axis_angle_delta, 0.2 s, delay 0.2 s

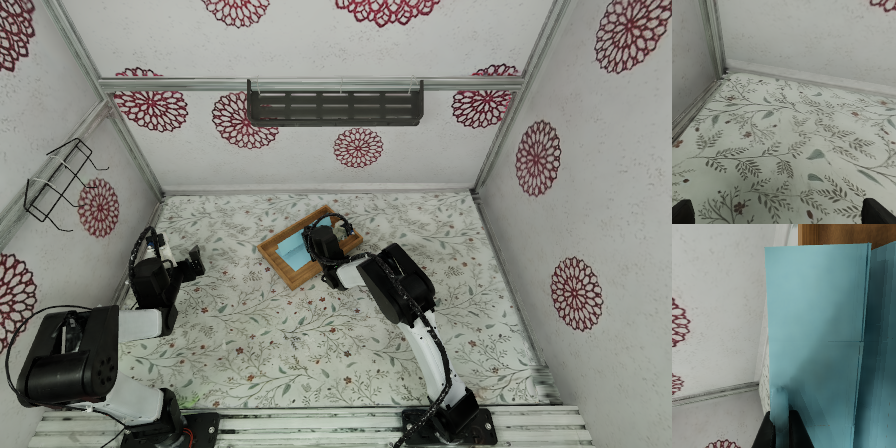R 521 22 65, 87 40 -31, -25 -19 -95, 8. L 399 363 121, 94 15 -29, 18 -98 9, 92. Camera -134 -55 875, 64 -1 -77, -1 -100 0

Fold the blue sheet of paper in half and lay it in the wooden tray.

right position: -0.2 -0.2 1.9; rotation: 0.54 -0.78 0.31 1.6; gripper: 2.8
left position: 0.0 0.0 0.0; rotation: 0.25 -0.96 -0.10 0.1
